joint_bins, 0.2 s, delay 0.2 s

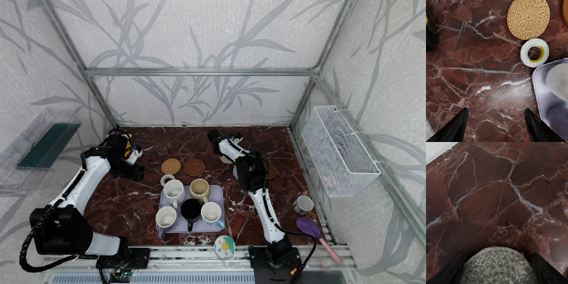R joints 26 145 118 -48 41 70, 528 -176 17, 45 -51 -74, -77 -64 -3, 84. L joints 1 83 71 -63 3 15, 298 295 151, 24 -6 -97, -25 -97 0, 71. Camera -117 -56 883, 64 0 -77, 0 -100 0

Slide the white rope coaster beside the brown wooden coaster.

134 113 101 152 123 110 228 128 128 128 128 128 128 191
